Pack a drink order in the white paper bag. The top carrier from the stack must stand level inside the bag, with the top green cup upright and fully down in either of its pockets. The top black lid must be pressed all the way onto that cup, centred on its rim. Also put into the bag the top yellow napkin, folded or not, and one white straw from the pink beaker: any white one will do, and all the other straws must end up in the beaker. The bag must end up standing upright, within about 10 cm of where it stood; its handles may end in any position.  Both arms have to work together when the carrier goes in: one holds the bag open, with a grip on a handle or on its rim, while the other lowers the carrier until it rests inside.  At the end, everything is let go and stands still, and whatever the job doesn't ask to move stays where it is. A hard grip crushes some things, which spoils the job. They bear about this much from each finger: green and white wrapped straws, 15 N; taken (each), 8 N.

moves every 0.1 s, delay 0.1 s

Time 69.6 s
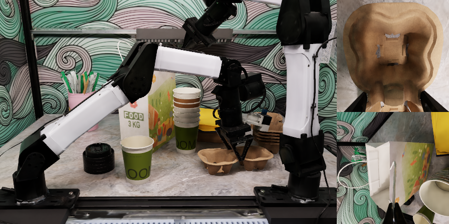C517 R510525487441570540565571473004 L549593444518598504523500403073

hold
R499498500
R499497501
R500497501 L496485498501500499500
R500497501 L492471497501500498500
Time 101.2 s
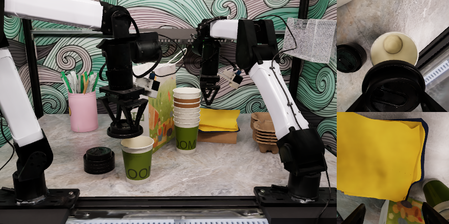C517 R536569505499600508494508400079 L474564422505600504572500430071

R502503497
R500502499
hold
hold
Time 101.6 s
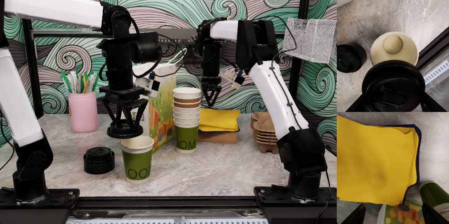C517 R537570504501600504493504400079 L474564422505600504572500430071

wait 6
L507506506
L514512512
L513511511
L514511512
L512510511
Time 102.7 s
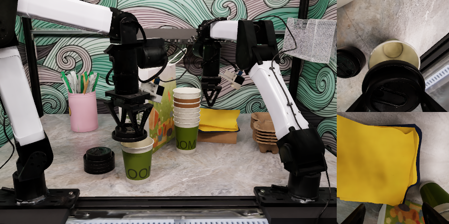C517 R537570504501600505493505400079 L477567425503600503572500431071

L510509510
L508511508
L505512505
L502510503
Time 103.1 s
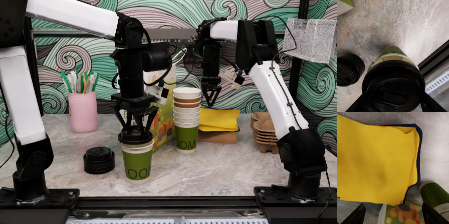C517 R537570504501600505493505400079 L480570428505600505572500430071

L498512501
L496514499
L496514499
L496514499
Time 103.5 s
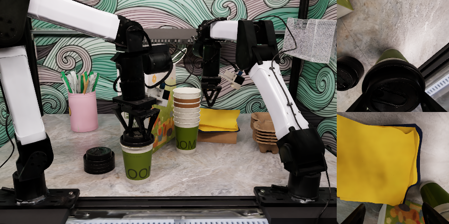C517 R537570504501600505493505400079 L480572428505600505572500430071

L497514499
L496513499
L496511499
L496510499
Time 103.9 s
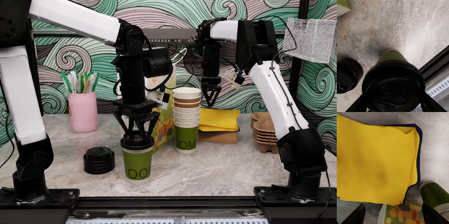C517 R537570504501600505493505400079 L481573428506600505572499430071

L496509498
L495508498
L495507498
L495506498
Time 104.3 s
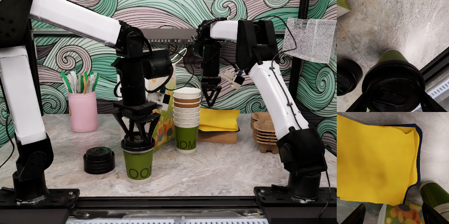C517 R537570504501600505493505400079 L481574428506600505572499430071

L496505497
L495505497
L495505497
L496505497
L496504497
L496504497
L496504497
L496505497
L496505497
L496496498
L497487499
L498479499
